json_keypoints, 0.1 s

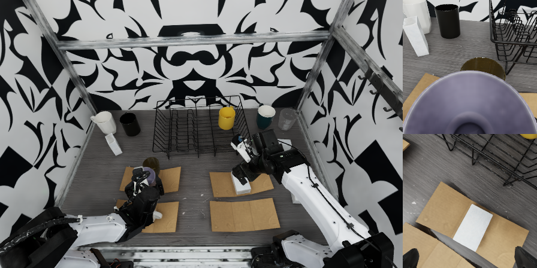R 274 -213 187, 46 26 -85, 57 -82 6, 94. L 301 165 103, 93 12 -34, 13 -99 0, 84. Camera -101 -44 868, 62 -3 -78, -9 -100 -3
{"right": {"points": [219.2, -244.5, 289.2, 242.1, -166.5, 184.1, 306.8, -260.4, 190.6]}, "left": {"points": [189.7, 150.7, 144.4, 308.1, 113.9, 103.2, 294.8, 216.5, 103.2]}}

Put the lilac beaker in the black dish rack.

{"right": {"points": [219.2, -244.5, 289.2, 241.9, -166.1, 184.1, 307.1, -260.8, 190.6]}, "left": {"points": [188.1, 145.0, 182.4, 306.9, 112.6, 145.2, 294.9, 204.4, 142.4]}}
